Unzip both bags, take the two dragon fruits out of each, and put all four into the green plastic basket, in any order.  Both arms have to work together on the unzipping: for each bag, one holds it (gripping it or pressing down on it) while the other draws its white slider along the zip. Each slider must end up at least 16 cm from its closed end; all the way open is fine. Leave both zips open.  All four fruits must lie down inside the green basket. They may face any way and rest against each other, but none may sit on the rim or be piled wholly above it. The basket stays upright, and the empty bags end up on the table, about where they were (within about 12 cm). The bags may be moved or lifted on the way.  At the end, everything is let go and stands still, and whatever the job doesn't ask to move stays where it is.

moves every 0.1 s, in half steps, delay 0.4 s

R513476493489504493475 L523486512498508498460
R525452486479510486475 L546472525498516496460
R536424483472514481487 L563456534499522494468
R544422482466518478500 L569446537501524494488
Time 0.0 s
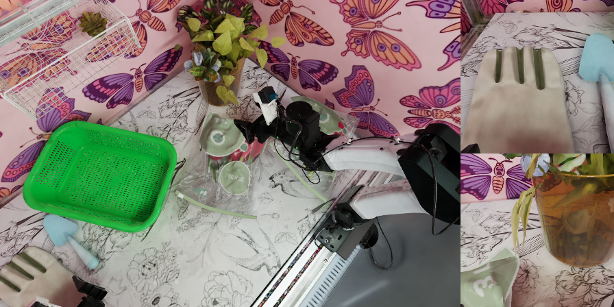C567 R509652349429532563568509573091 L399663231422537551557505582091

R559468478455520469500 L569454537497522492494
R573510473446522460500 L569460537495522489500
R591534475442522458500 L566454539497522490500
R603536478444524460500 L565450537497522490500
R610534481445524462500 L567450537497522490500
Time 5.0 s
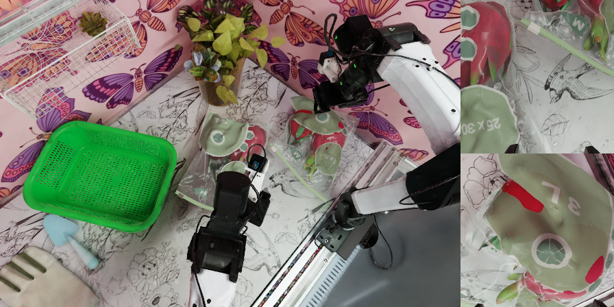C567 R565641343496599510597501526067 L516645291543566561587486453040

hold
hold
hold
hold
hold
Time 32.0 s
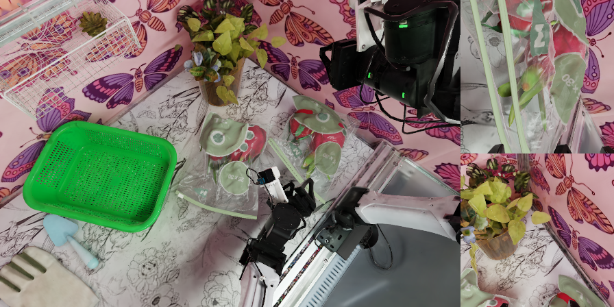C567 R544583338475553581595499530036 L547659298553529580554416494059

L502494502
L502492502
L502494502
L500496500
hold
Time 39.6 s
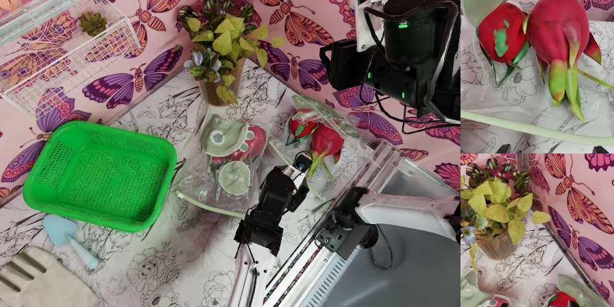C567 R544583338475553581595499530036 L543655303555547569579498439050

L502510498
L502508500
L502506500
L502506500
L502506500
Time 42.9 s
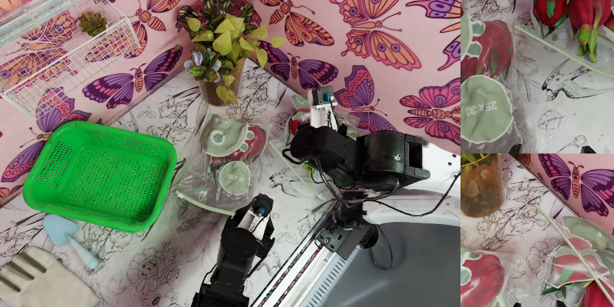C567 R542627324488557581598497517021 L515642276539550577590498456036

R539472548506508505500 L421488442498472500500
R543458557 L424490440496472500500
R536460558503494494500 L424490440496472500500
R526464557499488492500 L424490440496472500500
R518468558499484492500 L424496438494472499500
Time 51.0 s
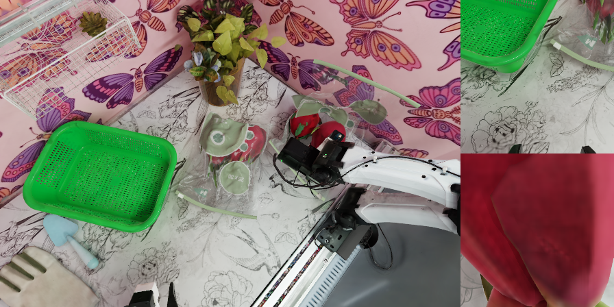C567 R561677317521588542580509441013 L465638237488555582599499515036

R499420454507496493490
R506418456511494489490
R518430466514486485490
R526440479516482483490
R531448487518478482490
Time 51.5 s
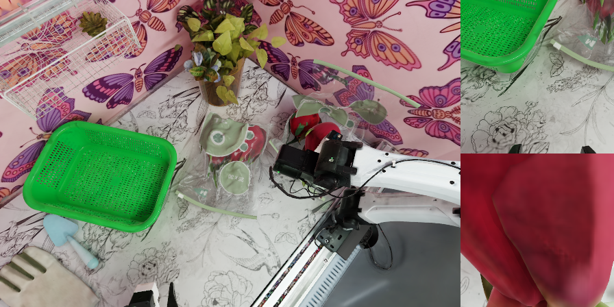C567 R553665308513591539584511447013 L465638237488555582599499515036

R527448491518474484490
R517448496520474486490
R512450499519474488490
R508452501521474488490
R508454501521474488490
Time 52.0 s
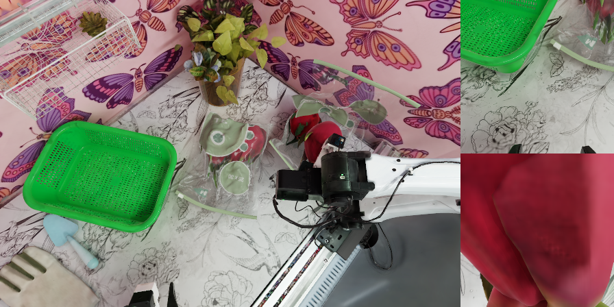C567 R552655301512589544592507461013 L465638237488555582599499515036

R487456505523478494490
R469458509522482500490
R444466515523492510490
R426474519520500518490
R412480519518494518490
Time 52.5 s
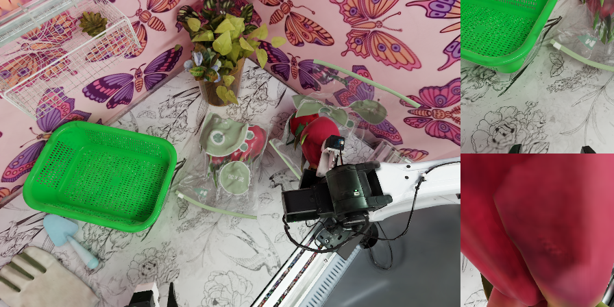C567 R551649297507585551598504480013 L465638237488555582599499515036

R402482518517486516490
R399480520517478512490
R399480520517472508490
R398480520518470506490
R398478520518470506490
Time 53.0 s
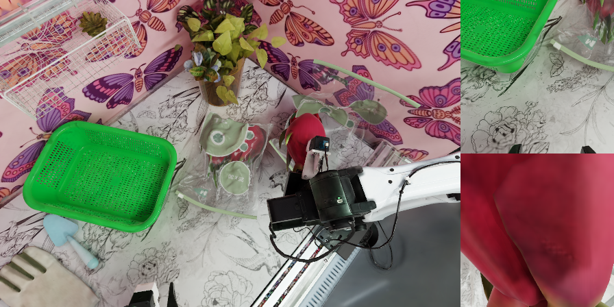C567 R540647298501582557599509486013 L465638237488555582599499515036

R396476520518470506490
R394476519518470506490
R394476517517470508490
R394476517517470508490
R394476517517472508490
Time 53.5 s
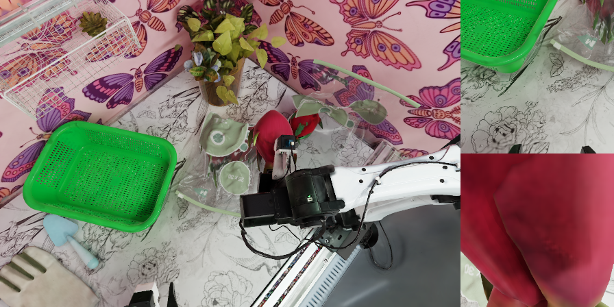C567 R522647299490580559599511501013 L465638237488555582599499515036

R392474519515472508490
R390474519515472508490
R390474517515472508490
R390476513515472510490
R390476511513472509490
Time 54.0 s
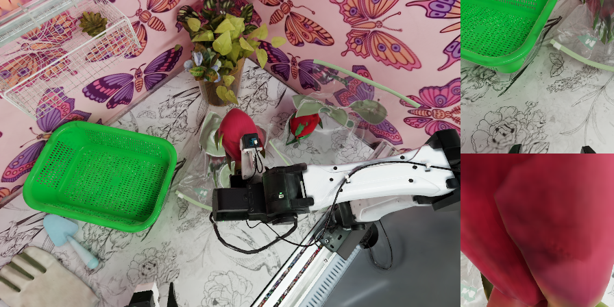C567 R505647301479578560597511520013 L465638237488555582599499515036

R391476509511470509490
R387476509511470511490
R387478507509470511490
R385482507509470511490
R385482507509470511490
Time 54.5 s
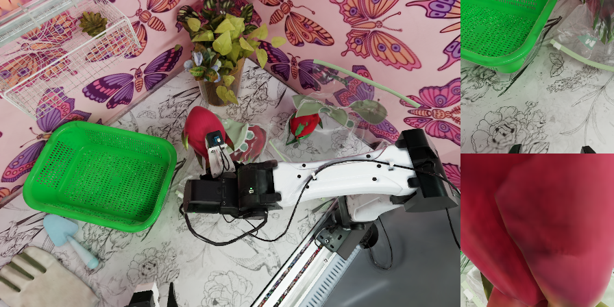C567 R487647303470574560593509537013 L465638237488555582599499515036

R385484505509470513490
R385484505509472513490
R383484504509472513490
R383486504507472515490
R385488505507470515490
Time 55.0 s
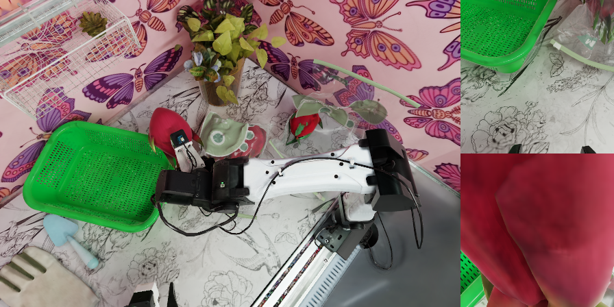C567 R469648305460572556585506553013 L465638237488555582599499515036

R387490505507470515490
R385492503509470515490
R383492502509470515490
R383492500507470515490
R385490503507470515490
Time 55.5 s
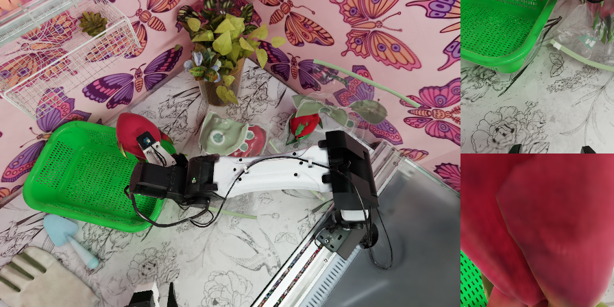C567 R451652307451571551575504566013 L465638237488555582599499515036

R385490503507470515490
R393490501507472515490
R404490498507474515490
R420490498505478513490
R444486496503484512490
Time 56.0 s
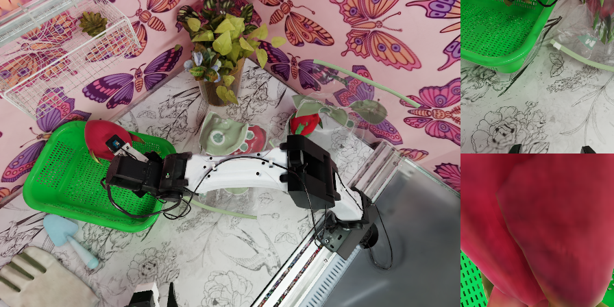C567 R433656308443570544562502578013 L465638237488555582599499515036

R452484497503486510490
R456484498503488510490
R452484499503490512490
R458488500501490510490
R464490498501492510490
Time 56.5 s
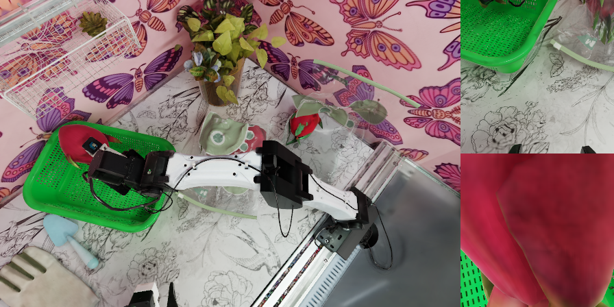C567 R420659308436567538552501585013 L465638237488555582599499515036

R464488498501492510490
R464488498501492510490
R462486498501492510490
R470486499501494510490
R478486500501496510490
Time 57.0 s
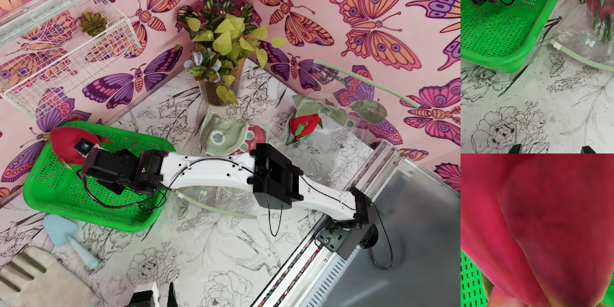C567 R415660309434567535548501588013 L465638237488555582599499515036

R482484498499498510490
R482482498499498510490
R482482498499498510490
R480482500499498512490
R482484500499498510490
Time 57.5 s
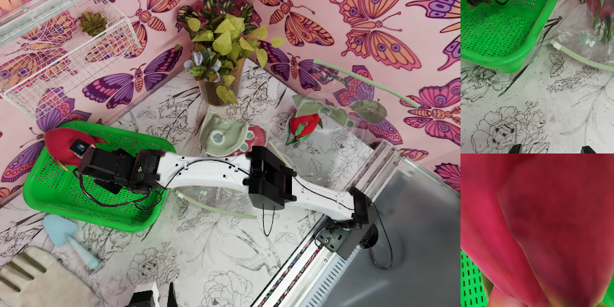C567 R412660309433567534545500589013 L465638237488555582599499515036

R486488501501500510490
R490488501501500508490
R494492499
hold
R502504498
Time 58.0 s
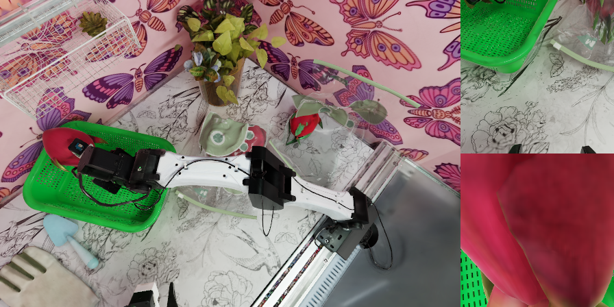C567 R411659308432566533544501590013 L465638237488555582599499515036

R504504498
hold
R502496498
R502492500
R500492500
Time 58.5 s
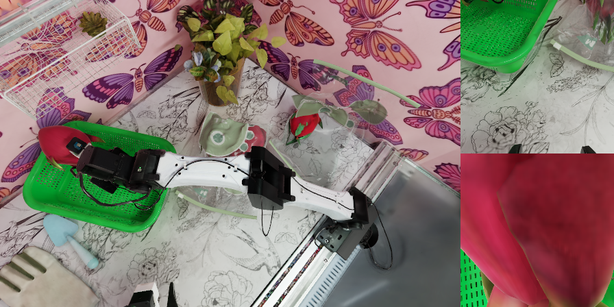C567 R410659309430563533544503590013 L465638237488555582599499515036

R500492500
R500492500
R500490500
R500492500
R500492500
R500492500
R500492498
R500492500
R491494487502484502490
R481494474504468502490
R472496461504456504490
R468498457503448506490
R473518465502456502490
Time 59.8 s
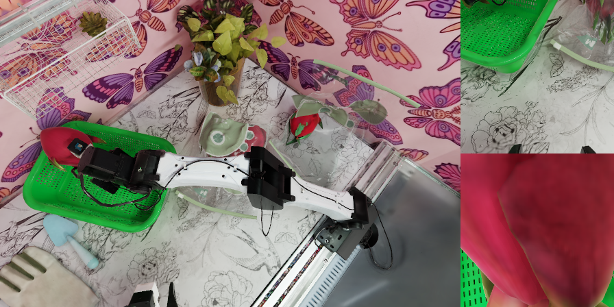C567 R410660309430564533544502590013 L465638237488555582599499515036

R481542474500466498490
R489570485497478490490
R495604489496486483490
R503622492494492479490
R511628495494496477490
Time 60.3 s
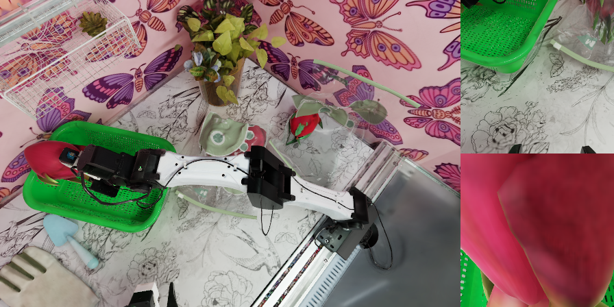C567 R407658303424563518522500597013 L465638237488555582599499515036

R510612497494496483490
R506596499495496489490
R504584498497498492490
R502578500497498494490
R500568500496498496490
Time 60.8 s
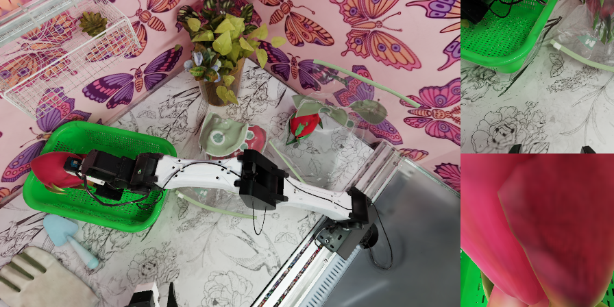C567 R406669301427567513517499599013 L465638237488555582599499515036

R502562500497498494490
R504558498497498494524
R504556498497498494524
R504552498497498494518
R508558499495498491500
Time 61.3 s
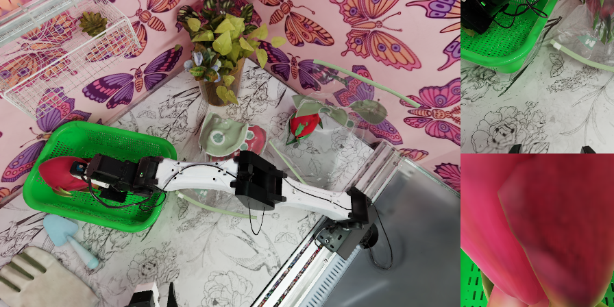C567 R406675301428568513516499599013 L465638237488555582599499515036

R510558499495498489500
R510552499497498490500
R508532499497500494500
R506510499
R519480496
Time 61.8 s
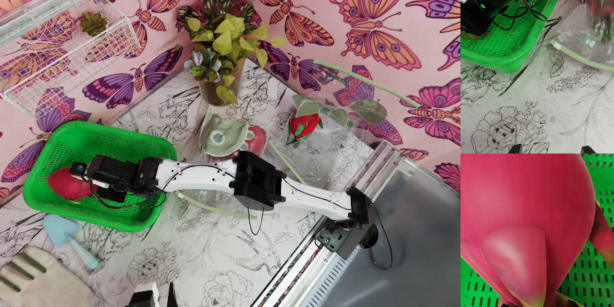C567 R405676301427567512516499599035 L465638237488555582599499515036

R535462493
R549442491
R549420491
R537392494
R527366495501500506500
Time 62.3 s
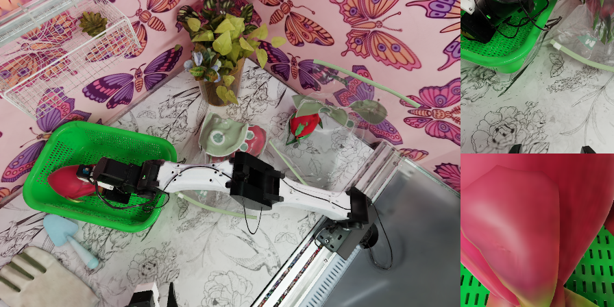C567 R407682301428568511515500599035 L465638237488555582599499515036

R520346496501502510500
R524344496501504512500
R542366502499514510500
R560390506497522510500
R575412512495536510500
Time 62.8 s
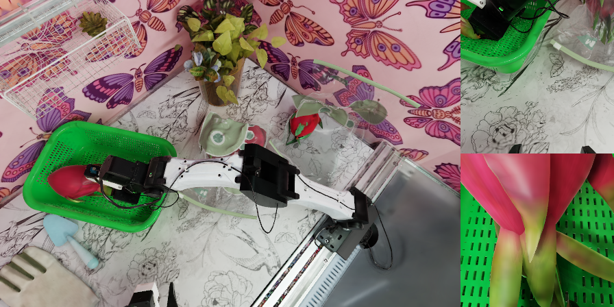C567 R416676300433573510515500599035 L465638237488555582599499515036

R579418518494544516500
R576414524496552522500
R572408525497554526500
R568402523497554528500
R568404521497554528500
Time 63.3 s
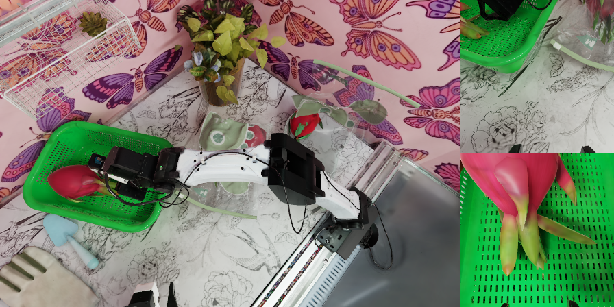C567 R427664300434574515524502597035 L465638237488555582599499515036

R572408521497556528500
R578416522497556526500
R582420522497556526500
R584424523498556524500
R586426523498558524500
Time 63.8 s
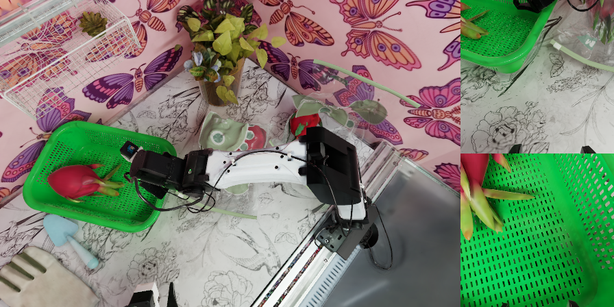C567 R444659305439572532551505586035 L465638237488555582599499515036

R590432523496558522500
R596438522496558520500
R600442522496556516500
R604444523496556516500
R606446523499556514500
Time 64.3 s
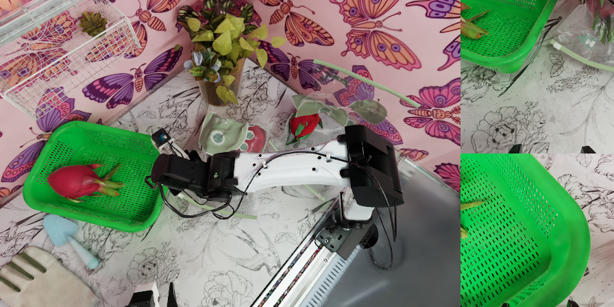C567 R460652308446569548574512566035 L465638237488555582599499515036

R608450521499556514500
R610452521499556512500
R612454521499556512500
R614454522499556512500
R618458524499556510500
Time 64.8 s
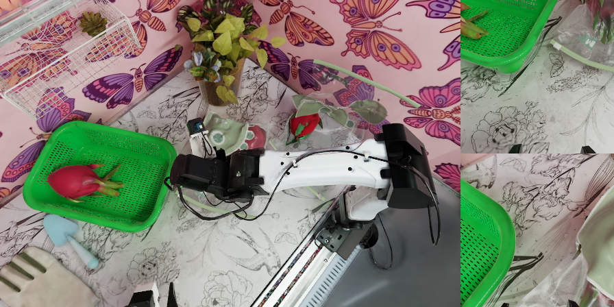C567 R476647312458568560590520540035 L465638237488555582599499515036

R618462524499556510500
R618470528501556508500
R617478532501554506500
R615488532501552506500
R611492533501550506500
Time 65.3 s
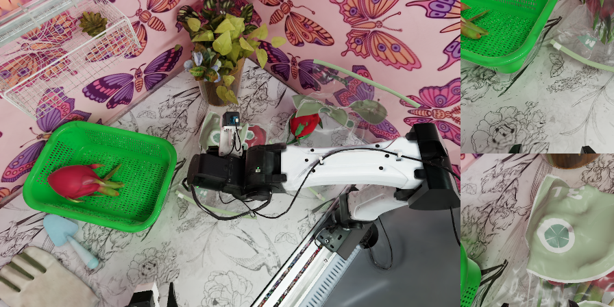C567 R492643315473570567596526511035 L465638237488555582599499515036

R607502533501548506500
R601508532503546506500
R597518532503542506500
R589522531501540508500
R585522533501538510500
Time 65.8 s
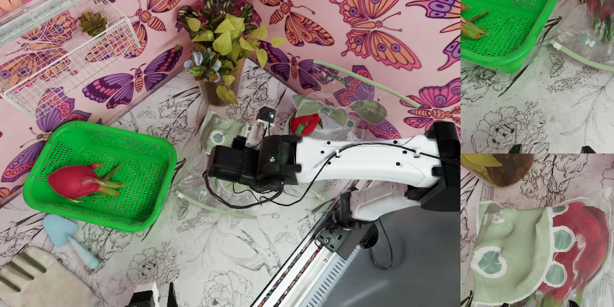C567 R510645320491573568594529480035 L465638237488555582599499515036

R577524532501538512500
R550508519503526510500
R543508516503522510500
R541506516503522510500
R548510519501522508500
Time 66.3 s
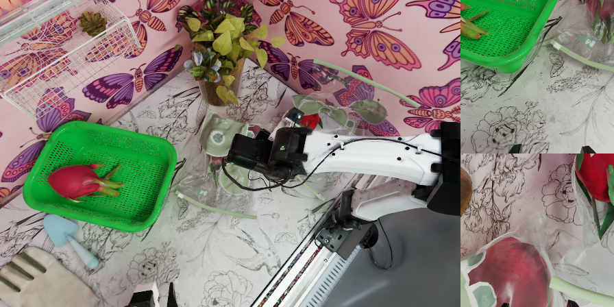C567 R527654326509575566585529456035 L465638237488555582599499515036

R535500512503516506500
R527496509503514506500
R525494509503512506500
R529496509504514504500
R529494507504512502500
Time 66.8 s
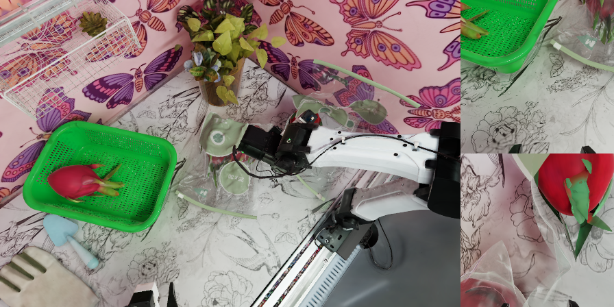C567 R535660330516577562576531443035 L465638237488555582599499515036

R524492504504510502500
R526492505504510502500
R526492505504510502500
R526494505504510502500
R520488504504508502500
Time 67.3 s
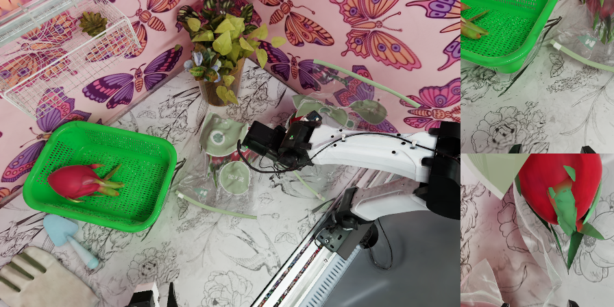C567 R538663332518578560572532438035 L465638237488555582599499515036

R516484502504506500500
R512482499504504500500
R512482499
R512482499
R512482499506504501500
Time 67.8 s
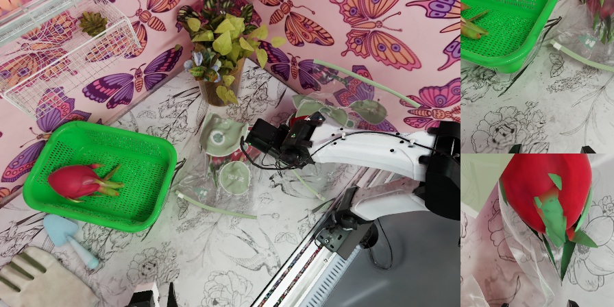C567 R541665333520578559569532435035 L465638237488555582599499515036

R512482499
R512486499
R510492501
R506496503
R504496502
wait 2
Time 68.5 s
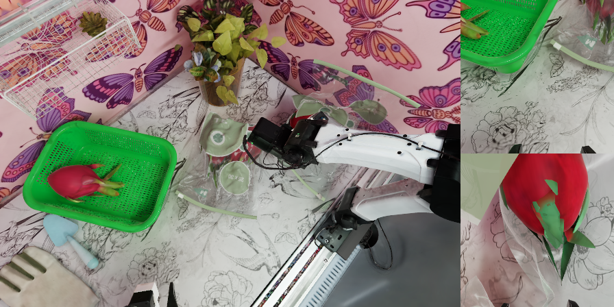C567 R542663333519578559567534434035 L465638237488555582599499515036

hold
hold
hold
R509520515501494506500
R519540528503488510500
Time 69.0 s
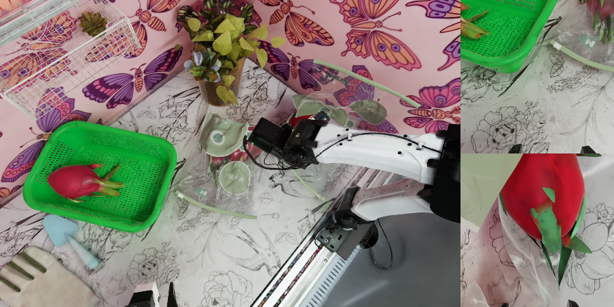C567 R543663333521577560567533434035 L465638237488555582599499515036

R524556537505484515500
R510558541504478519500
R484552537504478519500
R471548533504480517500
R463544526505484513500
R470550523503488510500
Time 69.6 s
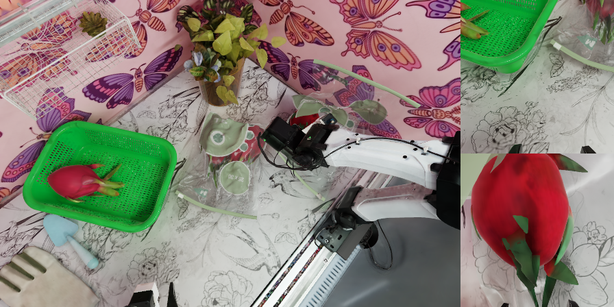C567 R550669336520577561566535434035 L465638237488555582599499515036

R476544518501490508500
R478536516501492508500
R479522512501492508500
R481518506499492508500
R488518499495492506493
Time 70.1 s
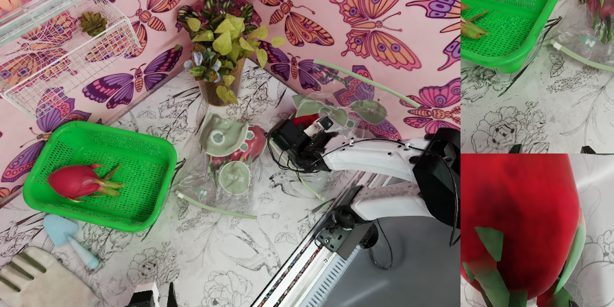C567 R550679339514576563569538438035 L465638237488555582599499515036

R490518497494494503493
R490516495494494503486
R490516497494494501486
R492514497496494502486
R496510496496496502489
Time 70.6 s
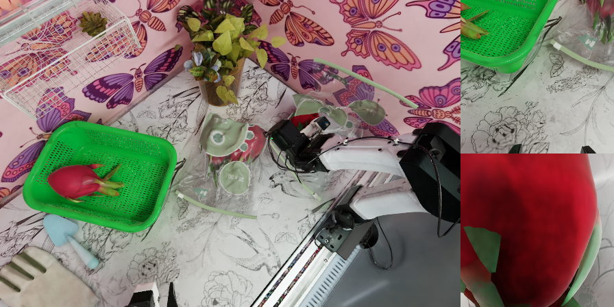C567 R549681342511575565568542440031 L465638237488555582599499515036

R499510494496498502490
R499510492494498499491
R501508492494498499495
R501508492496498500495
R502496480494498501495
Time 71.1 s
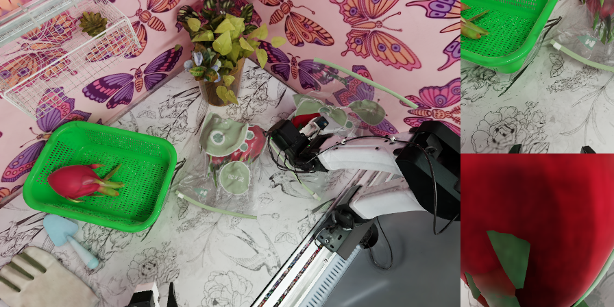C567 R548681342510575566569543441015 L465638237488555582599499515036

R503484466494498501490
R511476451492496503490
R520470440494498503490
R526464440496500504490
R526458444500502504490
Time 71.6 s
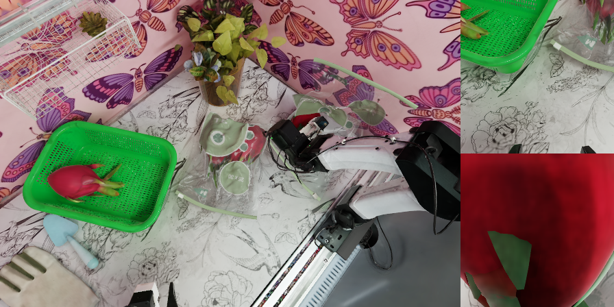C567 R548681342509575565569543441015 L465638237488555582599499515036

R521446454
R516436457504504500490
R510420463504504498490
R501402472508504499490
R496392480514502497490
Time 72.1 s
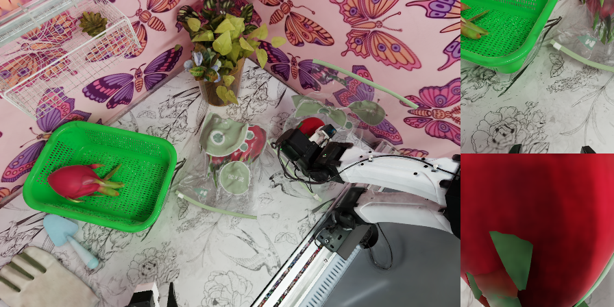C567 R550677329502581559571540442014 L465638237488555582599499515036

R500392482517500494490
R501392490523494488490
R498388498527488487490
R487394505529482487490
R477400510531478487490
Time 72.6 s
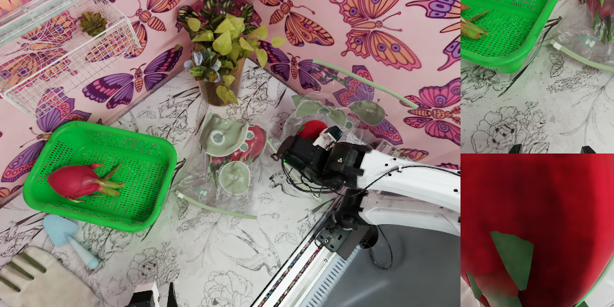C567 R547665320498583556574539445014 L465638237488555582599499515036

R459418512531476489490
R444434513529472489490
R430446515529470491490
R418450516526470497490
R404450516528470501490
